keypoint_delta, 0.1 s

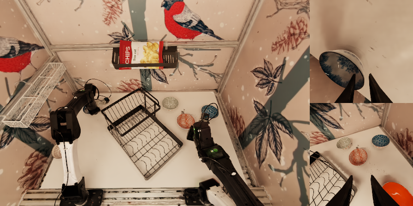R 201 690 396, 8 57 81, 96 16 -21, 40. L -440 822 617, -19 95 24, 58 31 -76, 28. Camera 882, -2 77 64, 100 2 0

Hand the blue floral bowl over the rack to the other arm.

R490475480488534469478535471 L498510502499500497499501497
